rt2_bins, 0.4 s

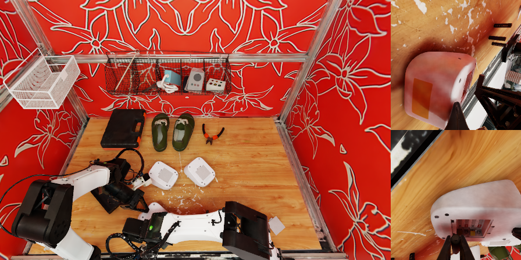R 129 79 56, 39 8 -92, 58 75 32, 9. L 192 146 67, -27 -66 -70, -25 -66 71, 0. Camera -110 -45 873, 67 0 -75, 0 -100 0

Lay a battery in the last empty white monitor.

0 128 129 125 128 129 128 255 128 128 128 128 128 128 255
